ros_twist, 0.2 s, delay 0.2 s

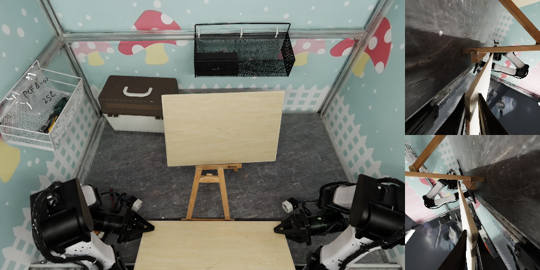R 118 -203 104, -8 96 -27, -31 -28 -91, 15. L 126 214 91, -5 -93 -36, 30 -36 88, 19. Camera -122 44 880, 64 0 -77, 0 -100 0

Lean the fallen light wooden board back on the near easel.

right_twist: {linear: {x: 0.030, y: -0.002, z: 0.025}, angular: {x: -0.11, y: 0.52, z: -0.33}}
right_gripper: {position: 0.001}
left_twist: {linear: {x: 0.016, y: -0.003, z: 0.023}, angular: {x: 0.09, y: 0.52, z: 0.32}}
left_gripper: {position: 0.004}
